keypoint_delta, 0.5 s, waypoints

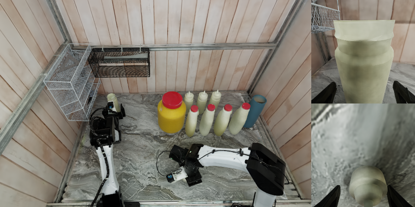R 138 886 288, 1 100 -2, -33 2 95, 73. L -296 848 723, -15 1 99, 99 0 15, 89. Camera 911, -2 75 66, 100 3 0

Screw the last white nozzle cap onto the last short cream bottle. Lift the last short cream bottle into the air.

R497503500495502500492498509 L498509507502505501494505497
